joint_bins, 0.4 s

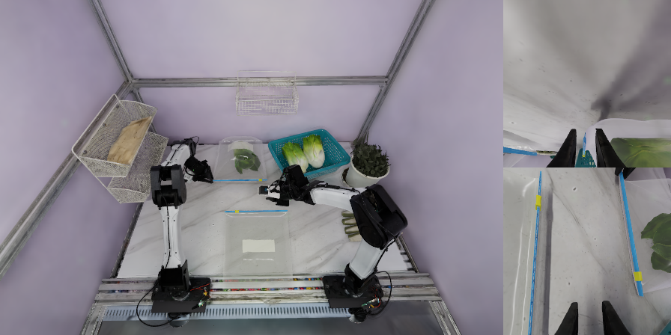R joints 31 100 57 -5 -21 -57, 346 -24 82, 34 62 -70, 91 -5 40, 21. L joints 3 140 120 -71 28 -88, 472 250 34, -1 -47 -89, 100 1 -2, 18. Camera -162 52 874, 65 0 -76, -1 -100 -1

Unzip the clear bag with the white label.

131 131 129 129 126 124 55 128 129 129 128 128 128 45
